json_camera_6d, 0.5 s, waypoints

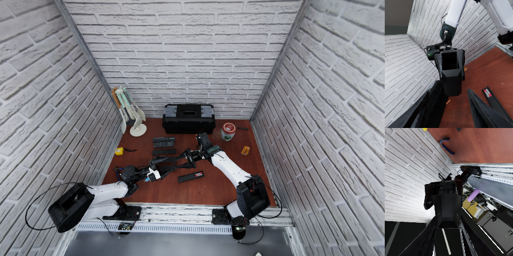R -79 186 727, -93 36 1, 36 93 5, 40. L -125 193 737, 94 -34 6, 33 93 13, 70. Camera 932, -1 -64 -77
{"right": {"position": [-0.079, 0.186, 0.727], "rotation": [-0.013, -0.047, 0.999, 0.357, 0.933, 0.049], "gripper": 0.040}, "left": {"position": [-0.125, 0.193, 0.737], "rotation": [0.102, 0.106, -0.989, 0.331, 0.934, 0.134], "gripper": 0.070}}

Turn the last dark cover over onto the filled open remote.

{"right": {"position": [-0.080, 0.178, 0.712], "rotation": [-0.052, -0.104, 0.993, 0.344, 0.932, 0.116], "gripper": 0.029}, "left": {"position": [-0.125, 0.192, 0.737], "rotation": [0.102, 0.106, -0.989, 0.331, 0.934, 0.134], "gripper": 0.070}}
